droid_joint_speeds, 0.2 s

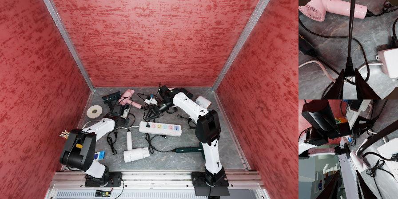R joints 30 124 111 -70 -64 -2, 299 50 206, -41 80 -45, 36 -31 -88, 36. L joints -13 91 48 -17 1 3, 353 216 61, 47 -13 -87, -30 -96 -2, 26. Camera -90 44 877, 62 0 -78, 0 -100 0

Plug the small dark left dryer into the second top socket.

[0.00, 0.00, 0.00, 0.00, 0.00, 0.00, 0.62, -0.25, -0.47, -0.39, 0.27, -0.08, 0.04, 0.99]
